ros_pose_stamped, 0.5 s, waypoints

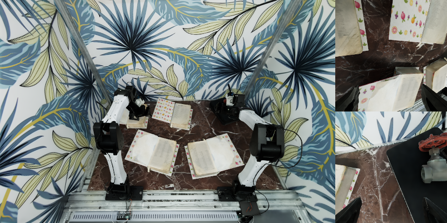R 505 -313 137, 71 17 -68, 0 -97 -25, 92. L 404 221 171, 9 -39 -92, -7 -92 38, 92. Camera -140 45 879, 64 3 -77, 1 -100 -3
right_pose: {position: {x: 0.5047, y: -0.3126, z: 0.1370}, orientation: {x: -0.916, y: 0.050, z: -0.381, w: 0.113}}
right_gripper: {position: 0.0919}
left_pose: {position: {x: 0.4043, y: 0.2211, z: 0.1707}, orientation: {x: 0.979, y: -0.023, z: 0.052, w: 0.196}}
left_gripper: {position: 0.0920}

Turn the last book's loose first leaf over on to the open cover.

right_pose: {position: {x: 0.5079, y: -0.2328, z: 0.1236}, orientation: {x: -0.909, y: 0.107, z: -0.326, w: 0.238}}
right_gripper: {position: 0.0922}
left_pose: {position: {x: 0.3938, y: 0.2378, z: 0.1828}, orientation: {x: 0.978, y: -0.017, z: 0.066, w: 0.195}}
left_gripper: {position: 0.0926}
